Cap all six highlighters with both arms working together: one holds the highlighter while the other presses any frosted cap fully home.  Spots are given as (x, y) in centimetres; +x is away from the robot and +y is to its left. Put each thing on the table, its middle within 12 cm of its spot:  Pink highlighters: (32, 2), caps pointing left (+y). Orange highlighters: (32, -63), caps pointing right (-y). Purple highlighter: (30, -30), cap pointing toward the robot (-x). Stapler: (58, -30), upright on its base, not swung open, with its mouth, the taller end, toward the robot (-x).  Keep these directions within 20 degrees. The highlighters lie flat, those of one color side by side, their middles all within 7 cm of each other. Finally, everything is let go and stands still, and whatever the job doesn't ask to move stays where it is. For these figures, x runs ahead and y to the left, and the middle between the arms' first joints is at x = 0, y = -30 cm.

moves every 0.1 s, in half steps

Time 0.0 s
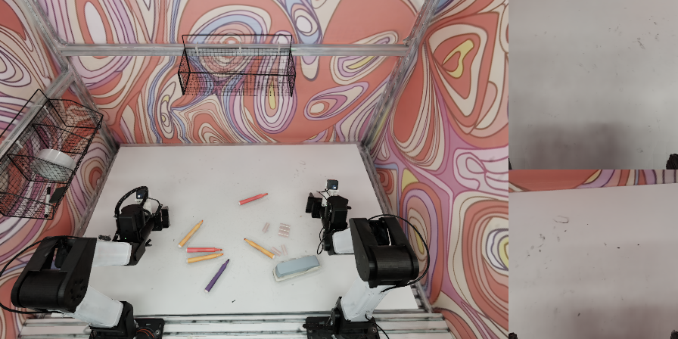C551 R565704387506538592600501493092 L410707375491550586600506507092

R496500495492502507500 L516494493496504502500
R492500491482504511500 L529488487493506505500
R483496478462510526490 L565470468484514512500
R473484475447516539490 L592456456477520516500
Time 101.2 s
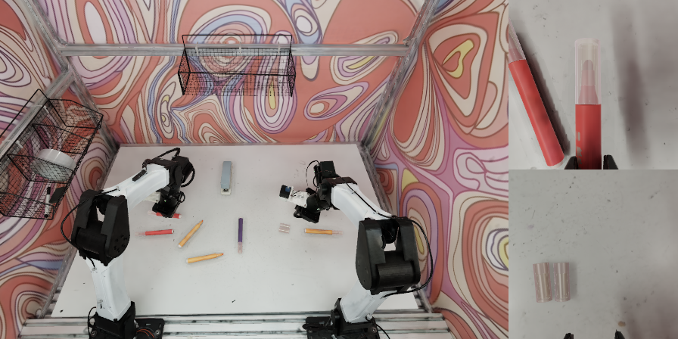C551 R538702367458589521530492595026 L423707367466594499519509598014

R478516457483490513500 L428530512528432539490
R478516457481492512500 L444542500520454533490
R478516457481494512500 L459542483510472527490
R478516457481494512500 L465540473500484523490
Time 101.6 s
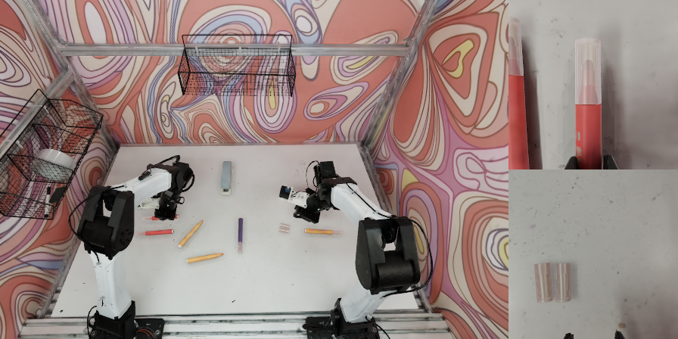C551 R538703366458588520529493595026 L418715368458591497495501600014

R481514461481494512500 L468524475498492520490
R484510468485496510500 L473512479498496520490
R489504480492496507500 L475502483497498517490
R494500487495498504500 L480500483496500514490
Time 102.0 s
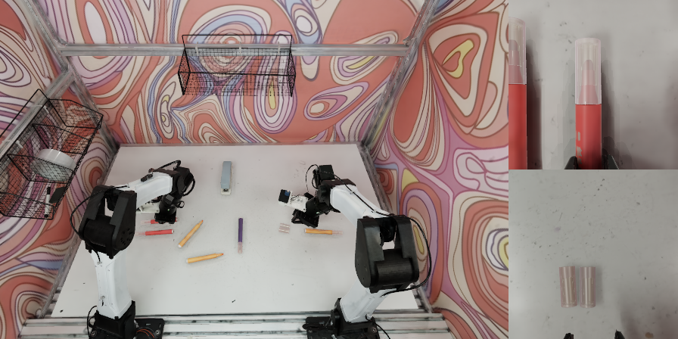C551 R536704362453588513527500596026 L417718367455589498493499600014

R496498495 L481498482495500513490
L482498483493500512490
L484498484494500510490
L485498482494500510490
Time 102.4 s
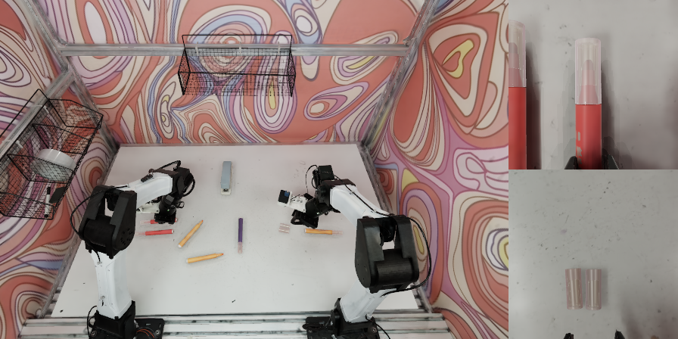C551 R535704362452587512527502596026 L416718366454589498493499600014

L485498482494500510490
L487496486495500509490
L492496491496500507490
L492494493
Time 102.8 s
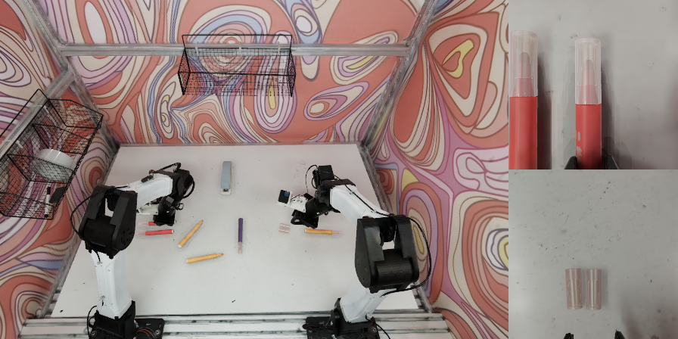C551 R535704362452587512527502596026 L415718365452588496492501600014

L495496497
L496496500
hold
hold
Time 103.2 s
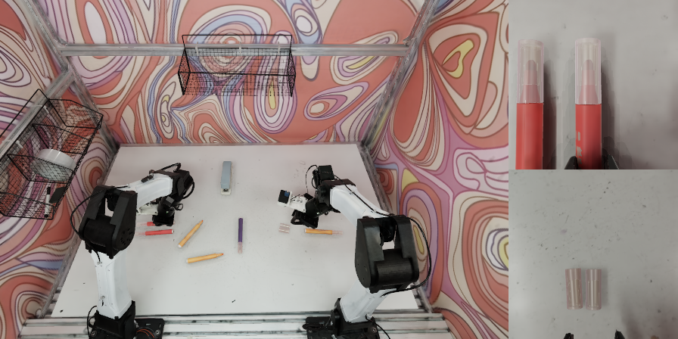C551 R535704362452587512527502596026 L414717364450587495492501600014

hold
hold
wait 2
L501500503501500498514
L501500503501500498508
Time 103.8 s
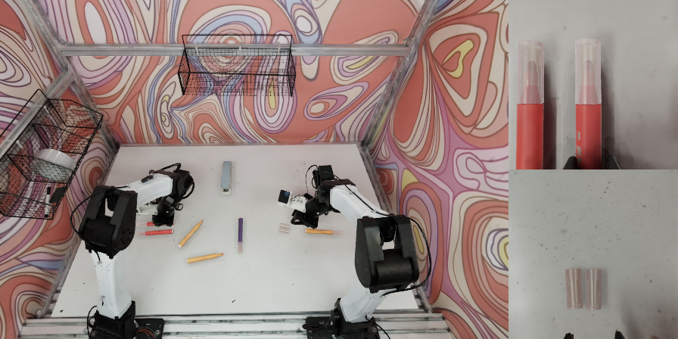C551 R535704362452587512527502596026 L414717364450586495492501600020

L501500503501500498506
hold
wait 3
L502486504
L503470506
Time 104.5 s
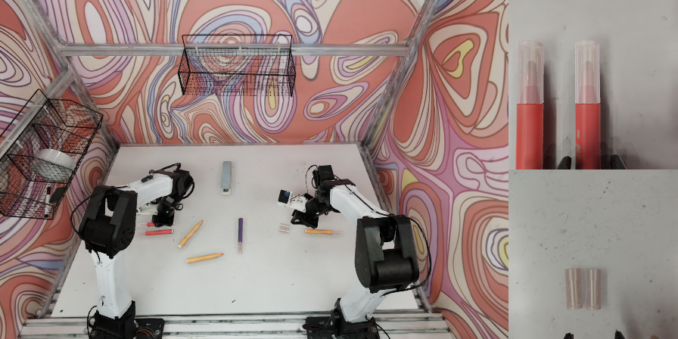C551 R535704362453587512527501596026 L414717364450587495492501600023

L507442504499508495500
L509418501495518493500
L518418485488544481500
L529422473482568471500
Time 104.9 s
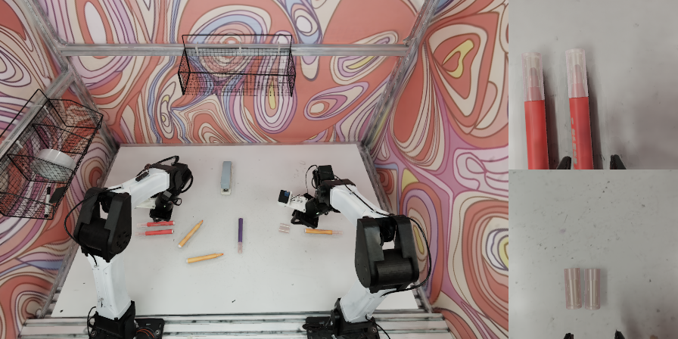C551 R535704362453587512527501596026 L415708366453588499504503600023

L540442463479592465505
L546464453475610463505
L553480457481620466506
L559482467488626465500
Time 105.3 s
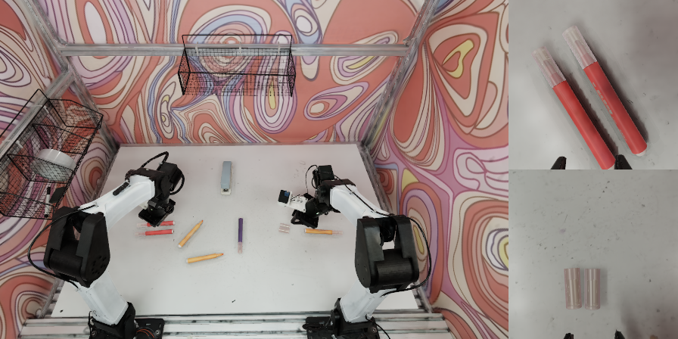C551 R535704362453587512527501596026 L419702357469595507551510585029

L562480473498630467505
L564476477506632469500
L566476478516634472505
L568474482523634476500
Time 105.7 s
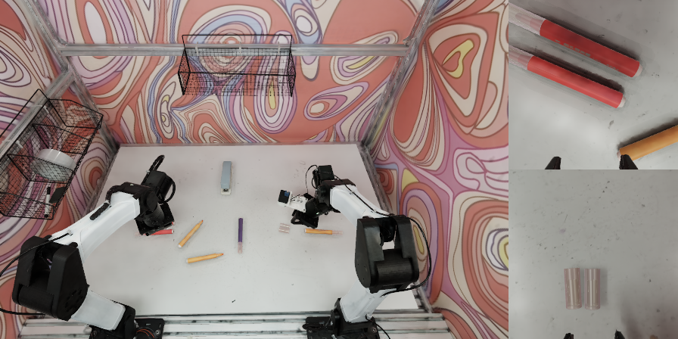C551 R535704362453587512527501596026 L425699350490598518591502541035

L568472482532634481505
L569470485540634484500
L570472487546628488500
L569472494550622490500
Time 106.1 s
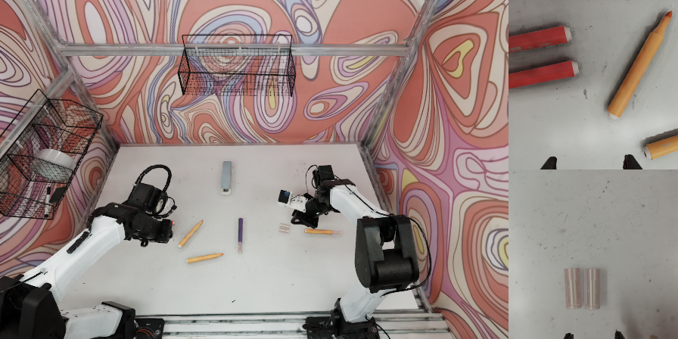C551 R535704362453587512527501596026 L431697343510595529598496481039

L568486514549598491500
L564498533546576492500
L555508537533548491500
L543508537524530491500
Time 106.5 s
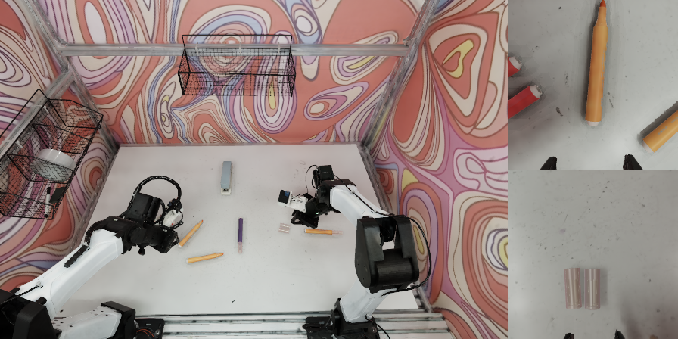C551 R535704362453587512527501596026 L436700343521592534586499449039

L535496534520518489500
L528490528518512489500
L526484522516510488500
L526484520514508487500
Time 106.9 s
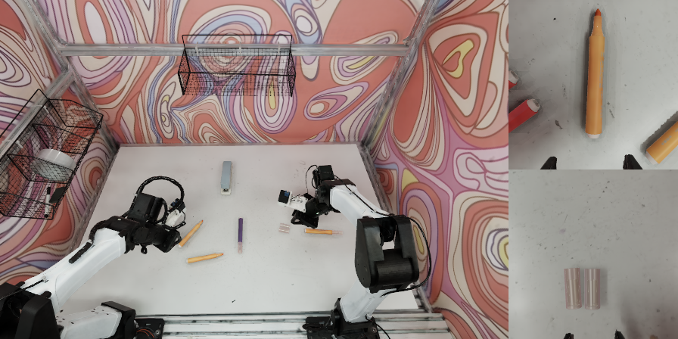C551 R535704362453587512527501596026 L437701345522591536584501447039

L524484519513508489500
L522486518513506489500
L519486516512506491500
L514488512509504492500
